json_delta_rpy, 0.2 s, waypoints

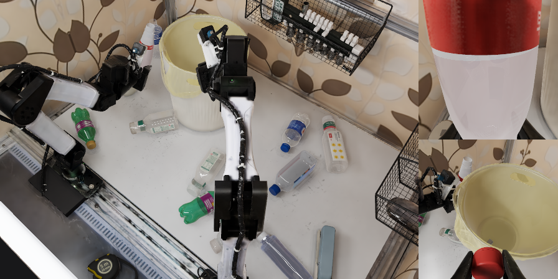R 359 66 350, 38 78 -51, 91 -42 2, 29. L 378 357 166, 90 32 -31, 25 -94 -24, 46. Camera -203 -398 1065, 45 36 -82, 63 -77 0

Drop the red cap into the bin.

{"right": {"position": {"x": 26.7, "y": 21.0, "z": 17.7}, "rotation": {"roll": 3.2, "pitch": -3.3, "yaw": -3.9}, "grip": 0.00}, "left": {"position": {"x": 43.6, "y": 7.5, "z": 0.8}, "rotation": {"roll": -2.0, "pitch": -5.3, "yaw": -1.1}, "grip": 0.04}}
